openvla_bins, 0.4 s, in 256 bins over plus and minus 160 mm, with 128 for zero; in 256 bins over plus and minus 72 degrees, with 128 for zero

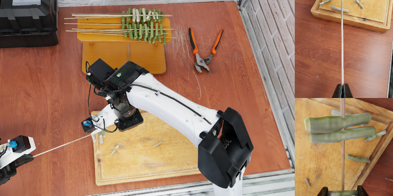R -65 65 809, -7 41 91, -44 -83 35, 34. L -317 160 739, 56 5 83, 41 85 -33, 1. Camera 872, 10 -40 -91

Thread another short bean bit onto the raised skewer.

108 135 122 128 126 128 88 129 126 128 128 129 127 0
